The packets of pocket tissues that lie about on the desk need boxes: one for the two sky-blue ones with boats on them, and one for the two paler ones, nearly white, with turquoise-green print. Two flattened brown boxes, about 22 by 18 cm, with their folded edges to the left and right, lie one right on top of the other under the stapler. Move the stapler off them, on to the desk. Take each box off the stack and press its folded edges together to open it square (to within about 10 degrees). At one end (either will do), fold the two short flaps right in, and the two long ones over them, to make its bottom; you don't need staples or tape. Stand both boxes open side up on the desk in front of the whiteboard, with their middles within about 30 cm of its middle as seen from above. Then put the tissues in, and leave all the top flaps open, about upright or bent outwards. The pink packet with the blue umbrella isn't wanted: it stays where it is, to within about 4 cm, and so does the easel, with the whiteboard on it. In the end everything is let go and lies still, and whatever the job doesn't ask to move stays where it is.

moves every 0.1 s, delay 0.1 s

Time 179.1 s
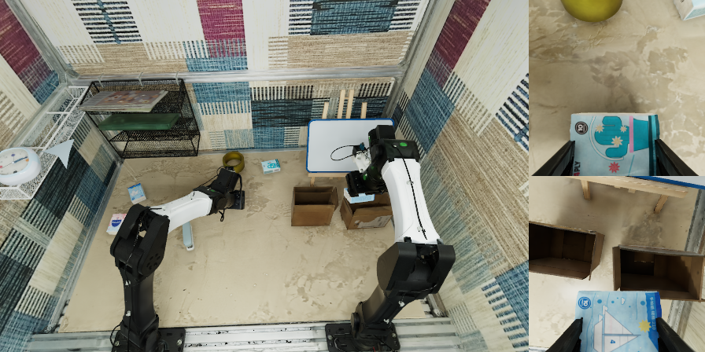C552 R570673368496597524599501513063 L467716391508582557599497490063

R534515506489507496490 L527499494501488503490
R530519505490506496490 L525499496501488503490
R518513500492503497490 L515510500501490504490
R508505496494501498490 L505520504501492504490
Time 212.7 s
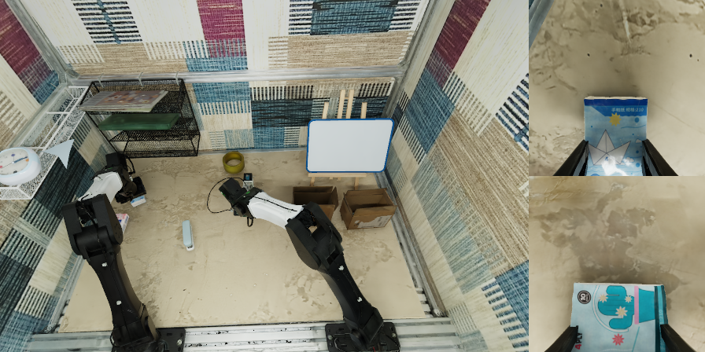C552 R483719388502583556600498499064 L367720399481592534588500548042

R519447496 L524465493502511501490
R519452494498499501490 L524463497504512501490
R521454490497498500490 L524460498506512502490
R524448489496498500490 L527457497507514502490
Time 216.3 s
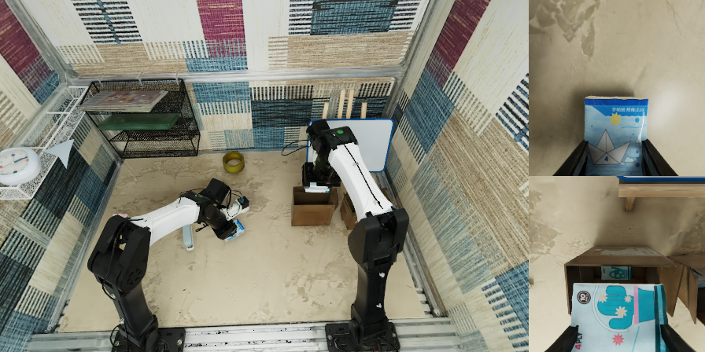C552 R538680378496599516600504499064 L467719360530594516555497416042

R500503500 L531509509507511495490
R499502500 L521511508504507496490
R499502501 L514511505502505498490
R499502501 L507511500500503500490
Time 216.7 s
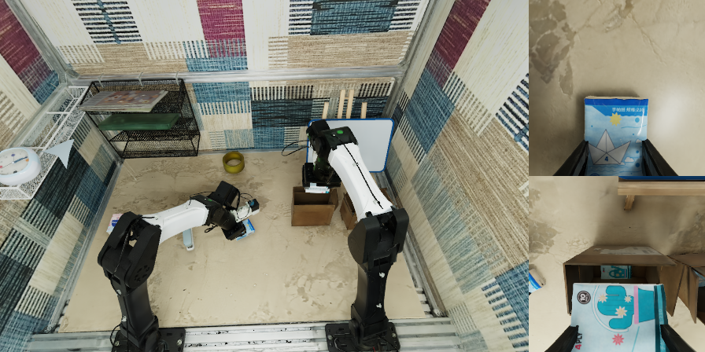C552 R539680377496599516600504499064 L474721362536591519547500412042

R499502501 L504510497499503501490
R499502501 L503510496498503502537
R499502501 L503510496498503502537
R499502501 L502509495498503502531
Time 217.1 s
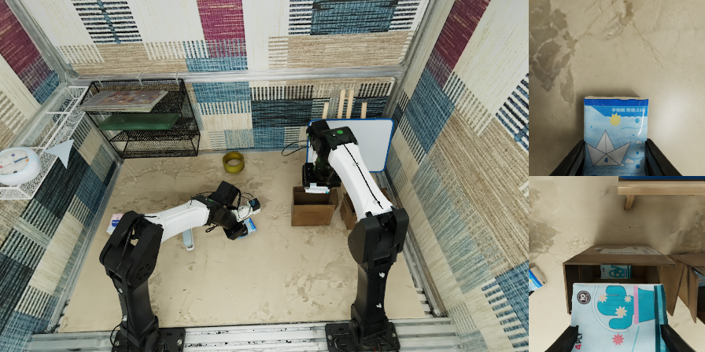C552 R539680377496599515600504499064 L475723363537591519546499411061

L503496498
L502496499
L502496499
L502496499
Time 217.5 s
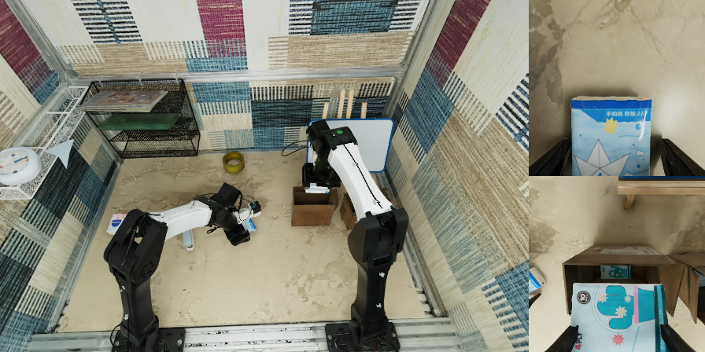C552 R539680377496599515600504499064 L475725362536592517545499411077

L502496499
L502496499
L500481498
L498466498
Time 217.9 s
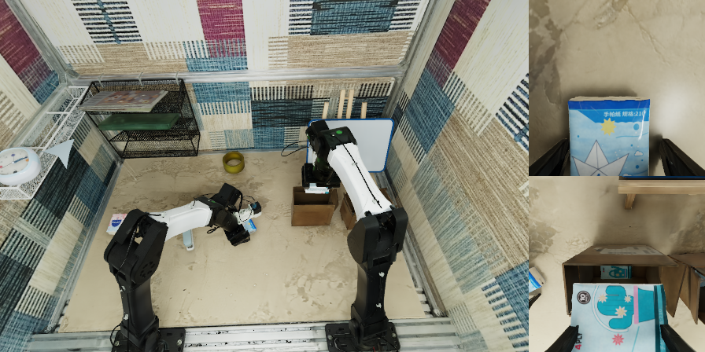C552 R538681377496599515600504499064 L475725362536592517544500410077

L496453498
L493445499503499498500
L492443501506499496500
L490450500506499496500
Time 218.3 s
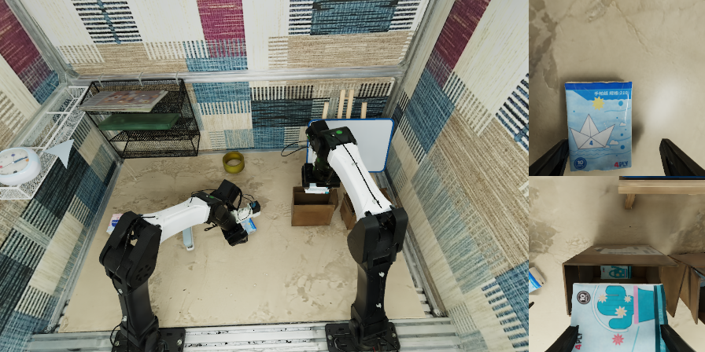C552 R538681377496599515600504499064 L474718358533594512544497410077

L491463503505499496500
L492470503505499497500
L491473504505499496500
L492472504506499496500
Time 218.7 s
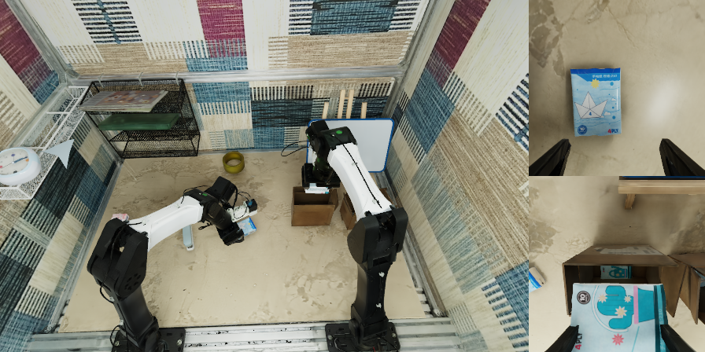C552 R538681377496599515600504499064 L471712356533594512543497410077

L492472505506499495500
L493475503505499496500
L492479502504499496500
L492480501504499496500
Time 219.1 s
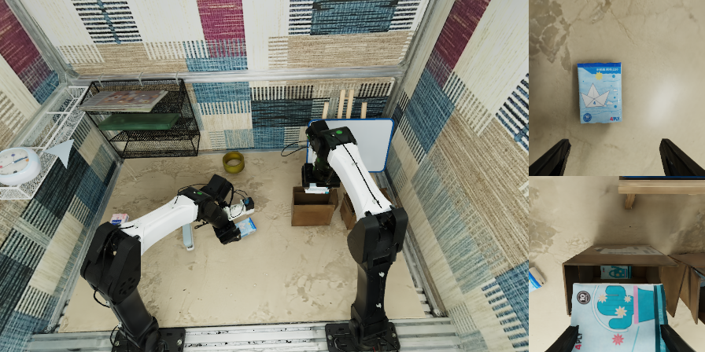C552 R538681377496599515600504499064 L469708355533593513543497410077

L493480502505499496500
L495481503505499496500
L498482505505499496500
L498484506505499496500
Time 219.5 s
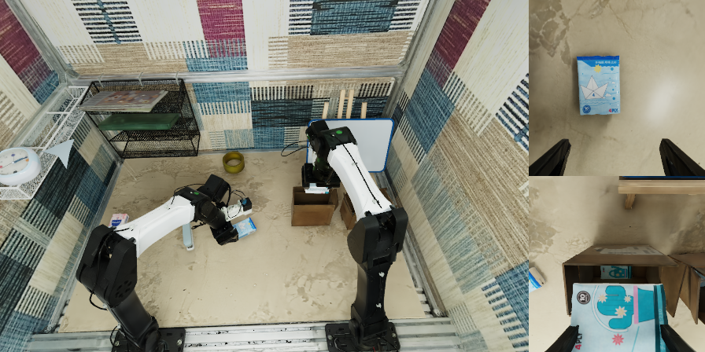C552 R538681377496599515600504499064 L468707354533594513543497410077

L499485506505499496500
L499484507505499496500
L499484507505498496500
L499486506505499496500
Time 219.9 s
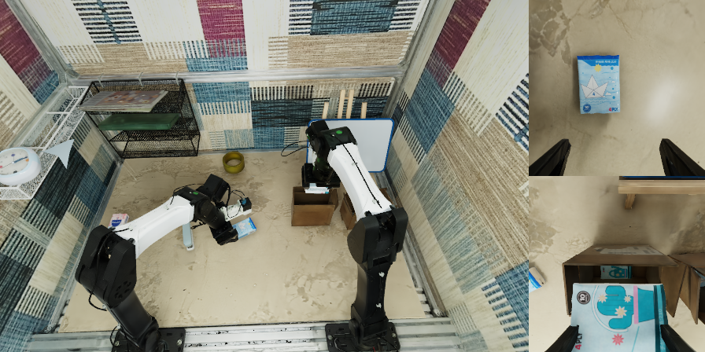C552 R538681377496599515600504499064 L467706354533593513543498410077

L501490505504499497500
L502496504502500498500
L502500503
L501502502
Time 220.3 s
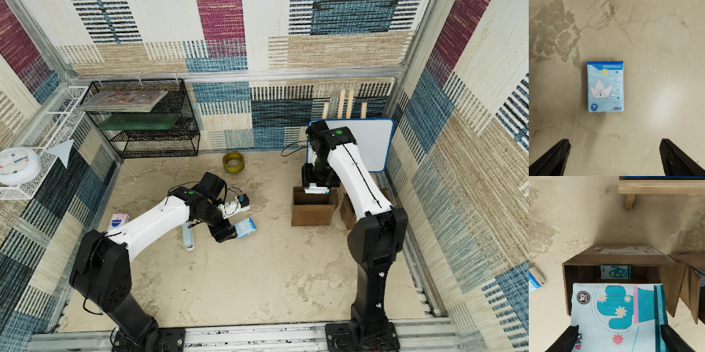C552 R538681377496599515600504499064 L467703355536592517544500410077

L500502501
L500502501
L500502500
L500502500
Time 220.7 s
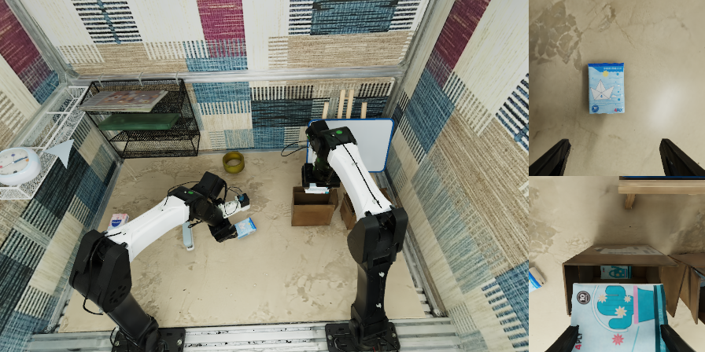C552 R538681377496599515600504499064 L467703355536591518544500410077

L500502500
L500502500
L500502500
L500502500
R500507500498499499490 L490494495501494499500
R499515500496499499490 L481485490502487498500
R498523501494499499490 L470481485503484498500
R497528502493499498490 L465474486505482497500
R497535504494499498490 L462477487506482498506
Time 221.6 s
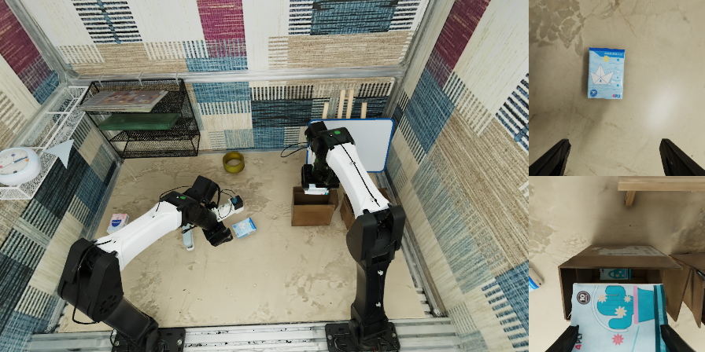C552 R538684378497599512600503499064 L462701352536591521551499414077

R497541505495499499490 L460484486504483499506
R498544504496499499490 L462487484503483500505
R499545505496499499490 L463485482503484500500
R499541505 L466481479503485500500
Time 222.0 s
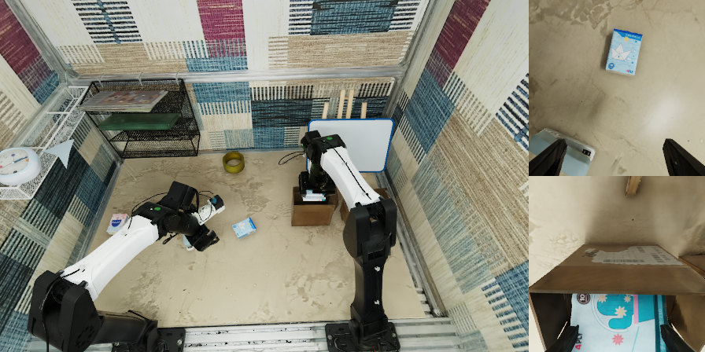C552 R538695378499600505600501499064 L450695347535589530564502423084

R499538505 L467479477502485500500
R500535500498500500490 L470477476502485500505
R501533496497500499490 L471477474500485500505
R501523497 L471477472500486500505
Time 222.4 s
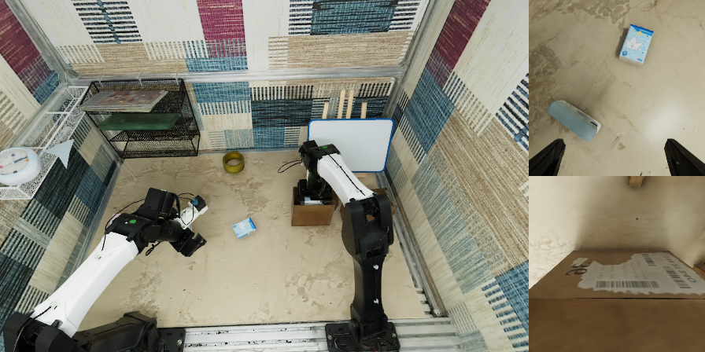C552 R538706378499600502600501499064 L442688342532586539573504432088

R501515497 L471477471499486500500
R501508499499499500519 L472474471500486500500
R501506498499499500519 L473471472500486500500
R501506497499499500517 L480477481501489500500
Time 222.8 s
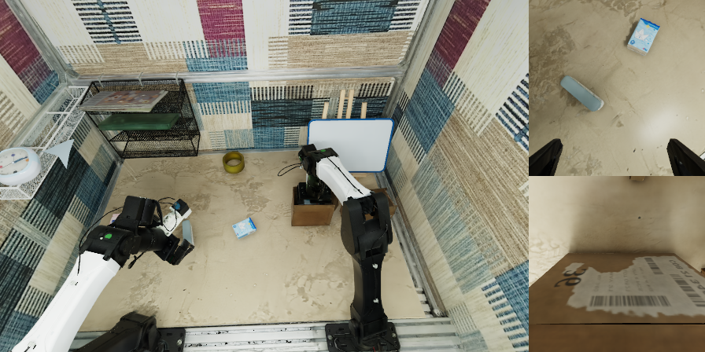C552 R538709378500600501600500499073 L434681334529585543581503441091

R501506497 L488486489500492501500
R503492491496500499500 L493495494499495501500
R504475486494500498500 L495496497499496501500
R504473487494500499500 L496494499501497501500
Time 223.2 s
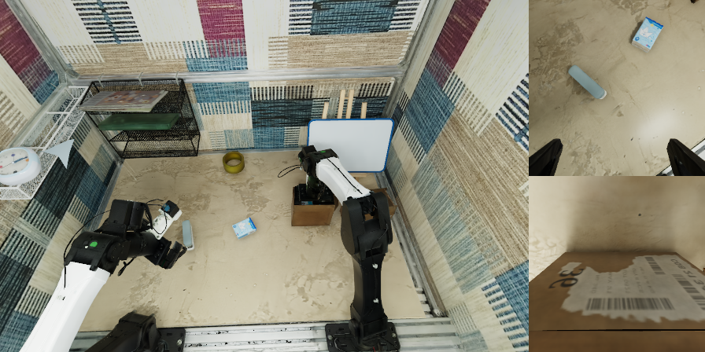C552 R538709377500600500600500499081 L431678330527586544584502445091

R503463492499500500500 L496494500502497501500
R502460494502500501500 L497494501502497501500
R502463495 L498495501
R500455500508500502500 L499495500
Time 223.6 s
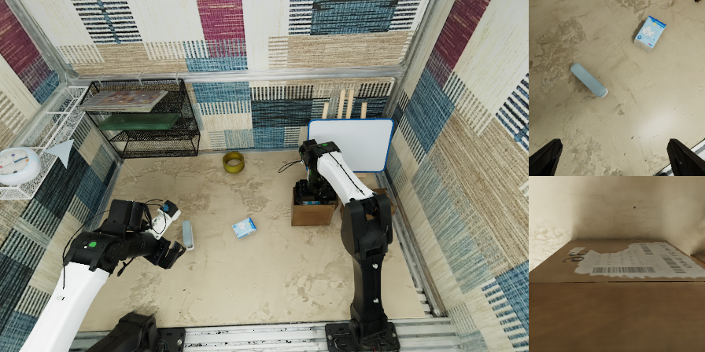C552 R538702376501600498600499499081 L430677330525586545585503447091

R500448502511500503500 L499497500
R500447502512500504500
R492447496513498504500
R484452489511496503500
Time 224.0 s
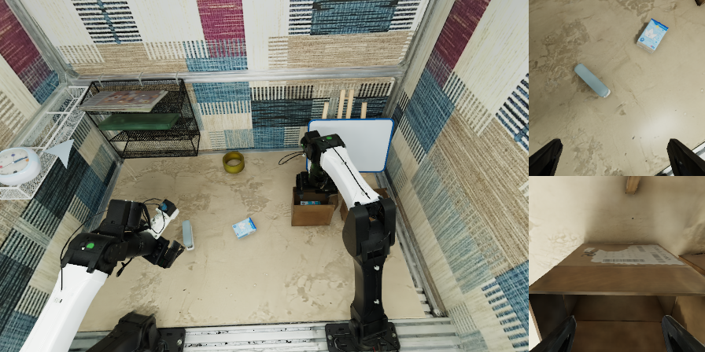C552 R538692378498600506600502499081 L429676330524585546586504448091

R472462484511494503500
R464469484513493503500
R462477486514493503500
R464482490515494503500
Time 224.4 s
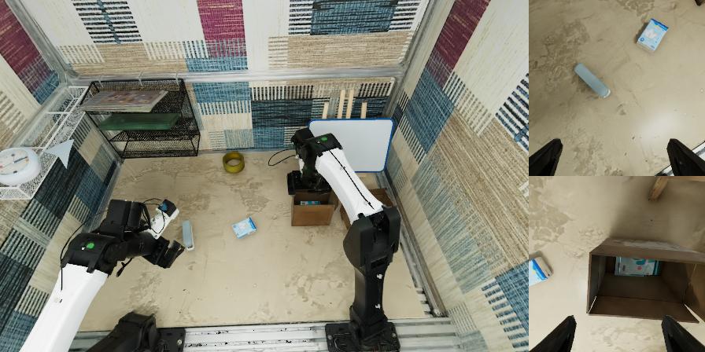C552 R528684373495599514600504508081 L429676330524585546586504448091

R464487495517495504500
R464490498518495504500
R464493499518495505506
R463493502519495506506
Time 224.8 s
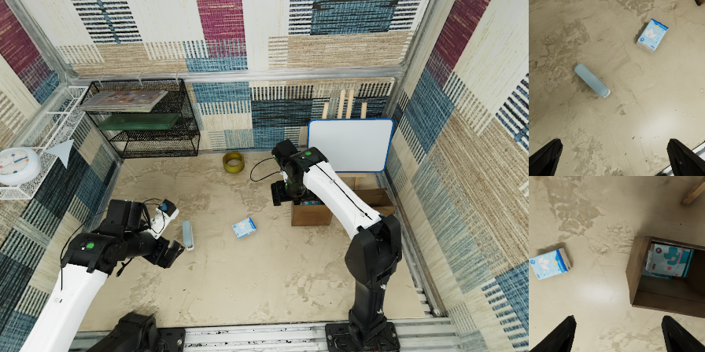C552 R515685367491597522598504519083 L429676330524585546586504448091

R463496503520495506500
R463497503520495506500
R463499504521495507500
R463499506521495508500
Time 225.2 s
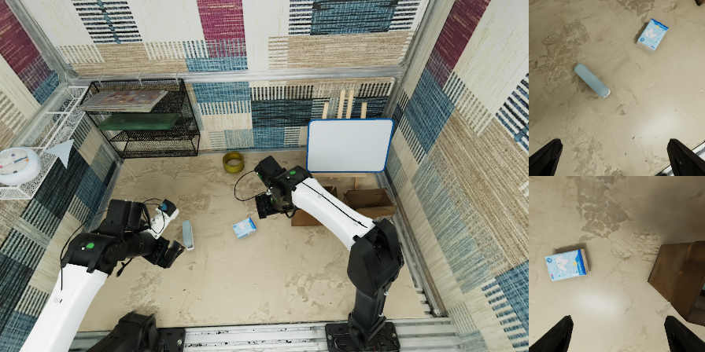C552 R504691364487594531596503529087 L429676330524585546586504448091

R464501507521495509500
R464500509521495509500
R464501509522495509505
R463501509522495510505
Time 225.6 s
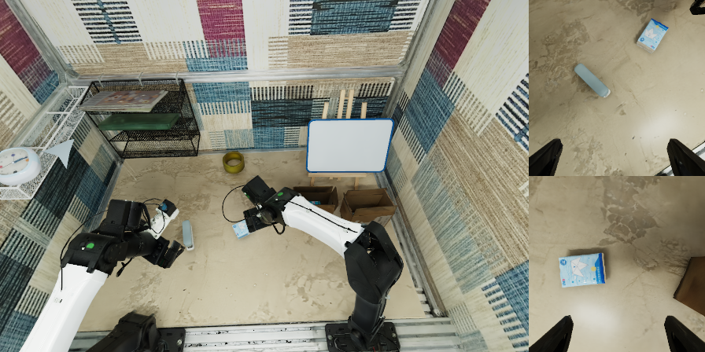C552 R494700361482590540593502537088 L429676330524585546586504448091

R473493511518497509500
R474491512517497509500
R475491514517497508500
R476498509515497507500
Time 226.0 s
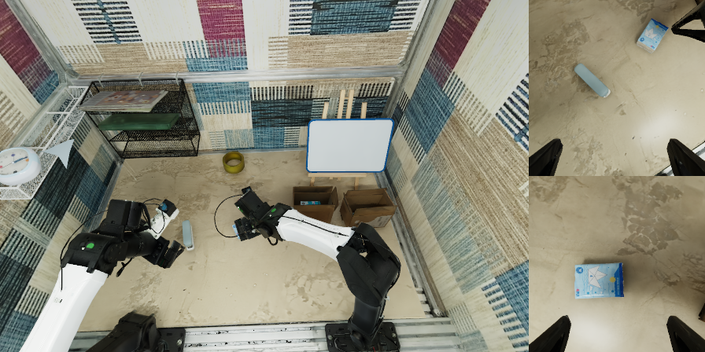C552 R486704360475583549591502542091 L429676330524585546586504448091

R482498507512497505500
R486499510510499504500
R489500512508500503500
R490502511507500503500
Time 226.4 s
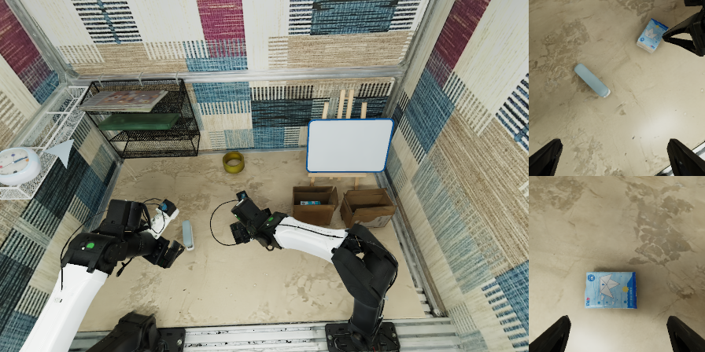C552 R482706360471579554589501546091 L429676330524585546586504448091

R492504508506500502500
R493503507505500502500
R493502507505500502500
R492502508505500502500
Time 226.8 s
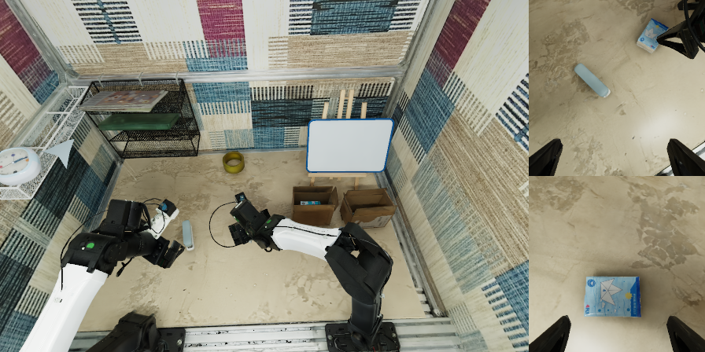C552 R480709361470578555589501546091 L429676330524585546586504448091

R493501507505500502500
R494499506505500502500
R496497505505500502500
R496495505504501502500
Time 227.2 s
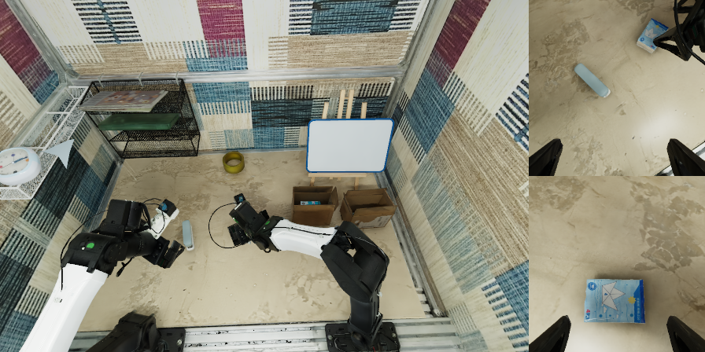C552 R479711362470577556588501547091 L429676330524585546586504448091

R497495506504501501500
R497494506504501501500
R497495505504501501500
R497495504
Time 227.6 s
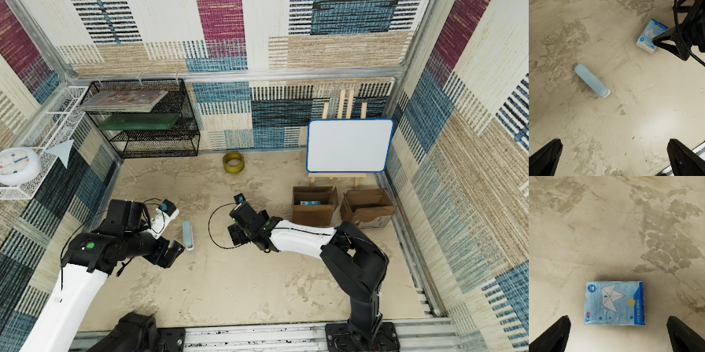C552 R479711362470576558589500546091 L429676330524585546586504448091

R498497502
hold
hold
hold
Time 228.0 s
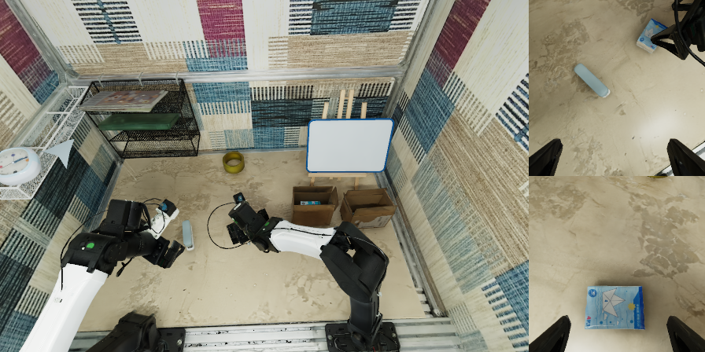C552 R478710363469574560589500546091 L429676330524585546586504448091

hold
R498510501499499500500
R497520502
R496528503
R496531502499498501500
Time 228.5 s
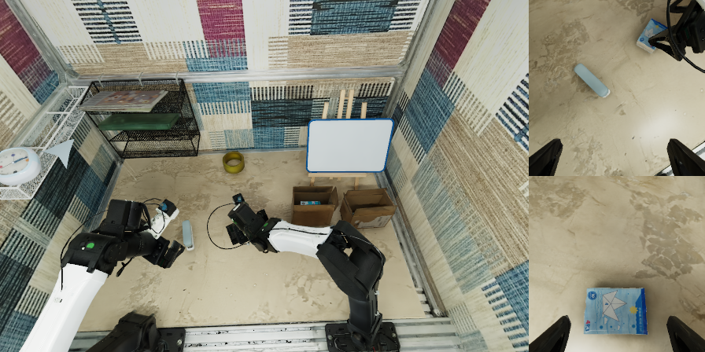C552 R477713364470575559589499546091 L429676330524585546586504448091

R496527503
R496520504
R496512505
R498508504
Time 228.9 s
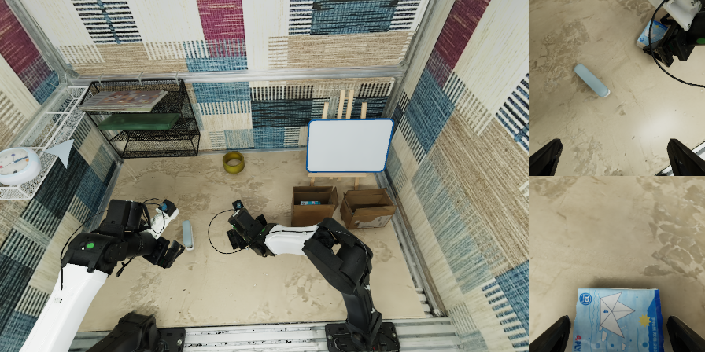C552 R476722364470575559588498547091 L429676330524585546586504448091

R500505502500500502460
R502504501499500501460
R503503500499500501460
R503504500498500500460
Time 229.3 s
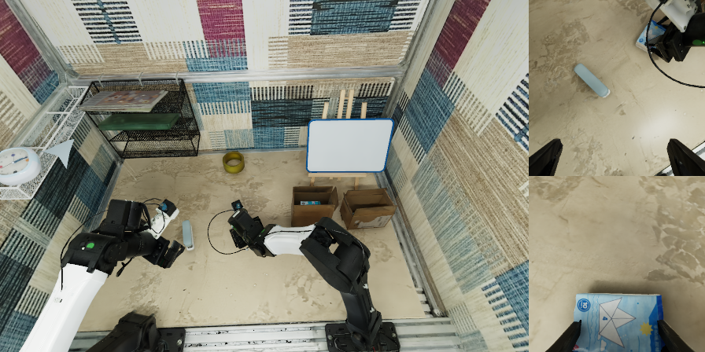C552 R475723365468574560588499548063 L429676330524585546586504448091

R503504500498500500460
R503504500498500500460
R503503500
R502503499
R502503498
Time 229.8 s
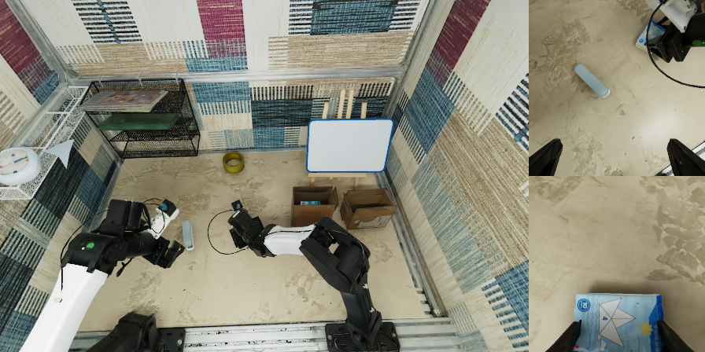C552 R475723365468574559588500548063 L429676330524585546586504448091

R502503499
R509481495
R515460491
R529443492498501499490
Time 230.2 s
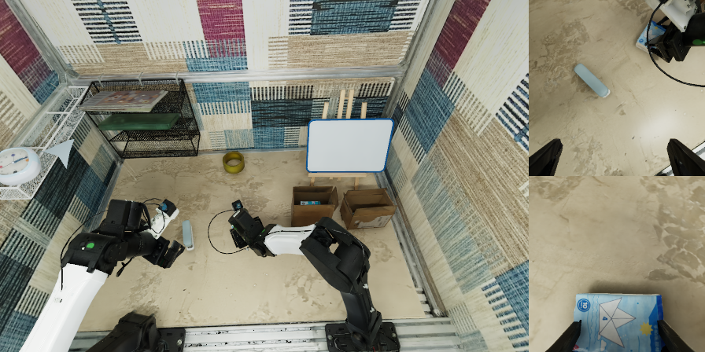C552 R476722364468575558588500548063 L429676330524585546586504448091

R538429497498503499490
R545427503497504499490
R548432503496504498490
R546434502495503497490
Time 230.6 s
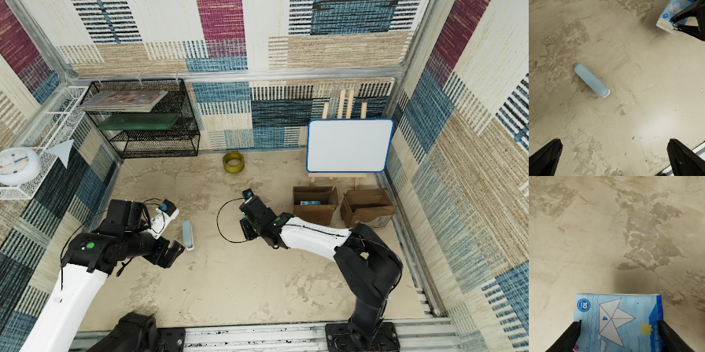C552 R487705364470577557589501545063 L429676330524585546586504448091

R545434499495502497490
R545436497495501497490
R546439496495501497490
R547445494494501497490
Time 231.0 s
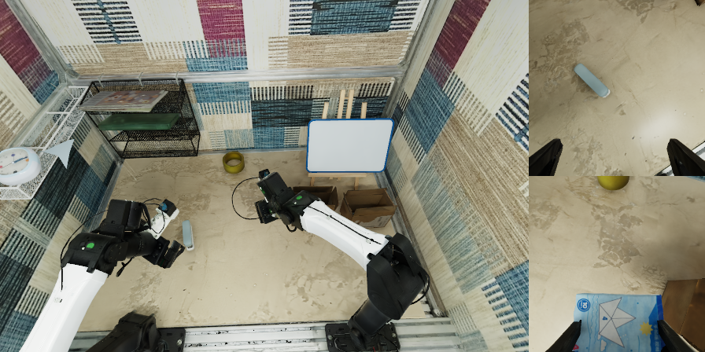C552 R501687367475580554592502540063 L429676330524585546586504448091

R546449493494501497490
R546455492494501497490
R545458491494502497490
R544463491494502498490
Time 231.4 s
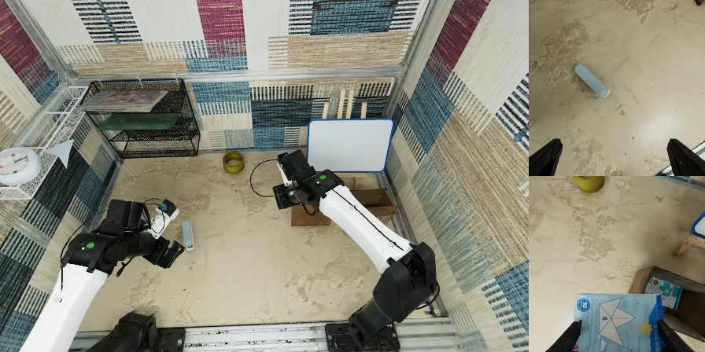C552 R516675369480584550594502535063 L429676330524585546586504448091

R543466491494502498490
R542472491494501498490
R541476492493501497490
R539481493493501497490
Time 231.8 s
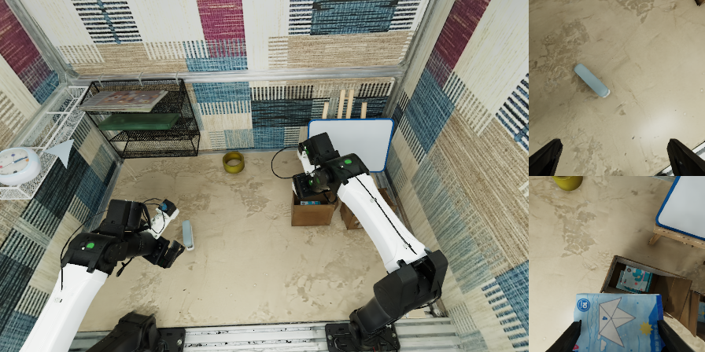C552 R530667370484587547595502530063 L429676330524585546586504448091

R538486494492501497490
R538491494492501497490
R538493494492501497490
R536496494492502497490
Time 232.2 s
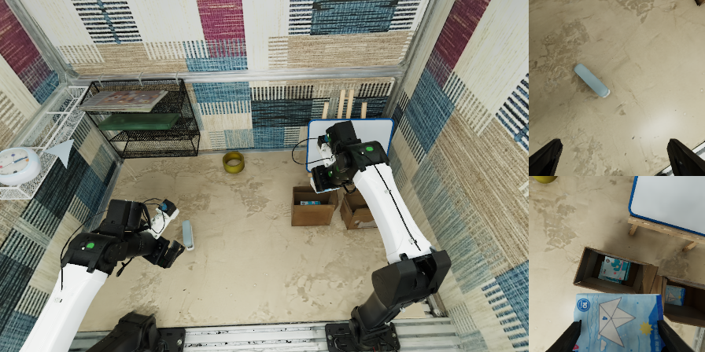C552 R544664371488590541597501525063 L429676330524585546586504448091

R535498495492502497490
R535501495491502498490
R536504496491503498490
R535507496491503497490
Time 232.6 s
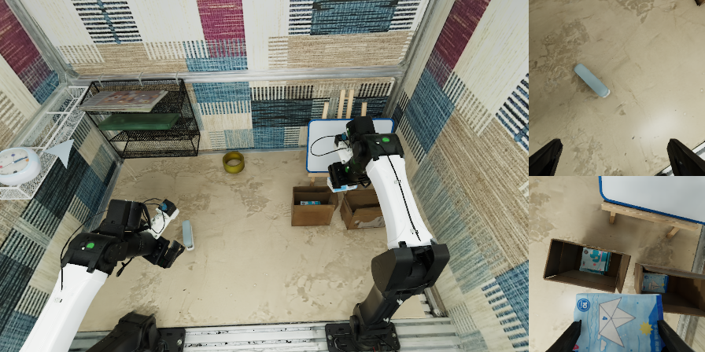C552 R557666372493594533598501519063 L429676330524585546586504448091

R534509496492503497490
R534511497492503497490
R535511498492504497490
R524505498495502497490
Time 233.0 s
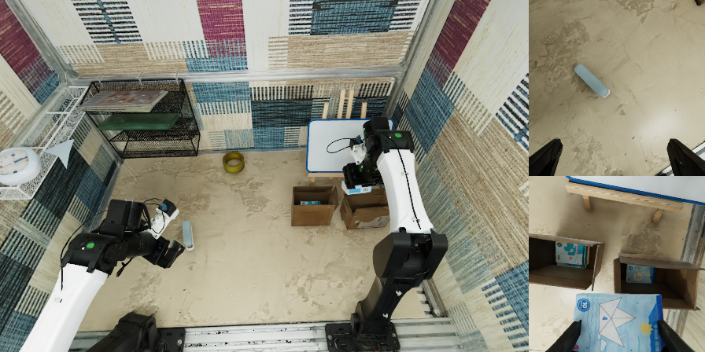C552 R569672373497597524599500513063 L429676330524585546586504448091

R521503498496501497490
R519501497496501497490
R520502497496502497490
R518501497496502497490
